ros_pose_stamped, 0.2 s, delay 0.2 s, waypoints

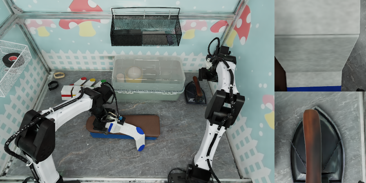R 493 -478 166, 39 -5 -92, -14 -99 0, 67. L 265 76 90, -13 -24 -96, -94 35 4, 76. Camera -114 -30 871, 61 -6 -79, -7 -100 2
right_pose: {position: {x: 0.4930, y: -0.4782, z: 0.1662}, orientation: {x: 0.977, y: -0.071, z: 0.200, w: 0.013}}
right_gripper: {position: 0.0667}
left_pose: {position: {x: 0.2654, y: 0.0761, z: 0.0899}, orientation: {x: 0.566, y: -0.813, z: 0.063, w: 0.125}}
left_gripper: {position: 0.0763}

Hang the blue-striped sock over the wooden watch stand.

right_pose: {position: {x: 0.4929, y: -0.4776, z: 0.1655}, orientation: {x: 0.976, y: -0.077, z: 0.203, w: 0.014}}
right_gripper: {position: 0.0665}
left_pose: {position: {x: 0.2697, y: 0.0727, z: 0.0800}, orientation: {x: 0.566, y: -0.812, z: 0.065, w: 0.131}}
left_gripper: {position: 0.0756}
